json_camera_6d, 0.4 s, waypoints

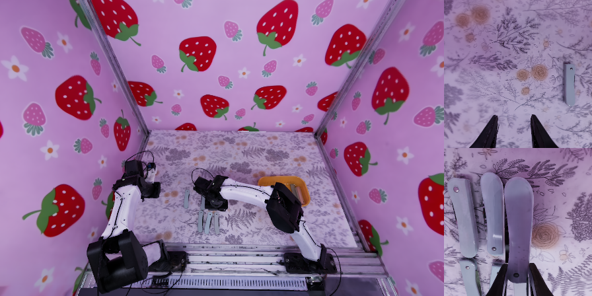R -29 280 870, -5 51 86, 100 2 5, 22. L -310 200 829, 2 31 95, 100 1 -2, 34. Camera 895, 0 -63 -78
{"right": {"position": [-0.029, 0.280, 0.870], "rotation": [-0.004, -0.862, 0.507, 0.999, 0.024, 0.047], "gripper": 0.022}, "left": {"position": [-0.310, 0.200, 0.829], "rotation": [0.013, -0.951, 0.309, 1.000, 0.007, -0.020], "gripper": 0.034}}

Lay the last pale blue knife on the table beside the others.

{"right": {"position": [-0.023, 0.290, 0.891], "rotation": [0.016, -0.871, 0.491, 1.000, 0.024, 0.011], "gripper": 0.000}, "left": {"position": [-0.310, 0.200, 0.829], "rotation": [0.017, -0.950, 0.311, 1.000, 0.013, -0.017], "gripper": 0.034}}
